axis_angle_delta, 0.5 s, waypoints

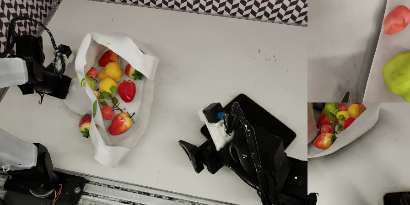R 158 -58 128, 58 67 -46, 76 -65 0, 92. L 288 355 25, 48 -9 -87, -17 -99 0, 17. Camera -129 -12 690, 53 11 -84, 20 -98 -1

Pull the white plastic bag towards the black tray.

right rotation: 0.53 -0.62 0.58 0.1
left position: -0.3 0.0 -0.4; rotation: 0.73 -0.07 0.68 0.5; gripper: 0.0
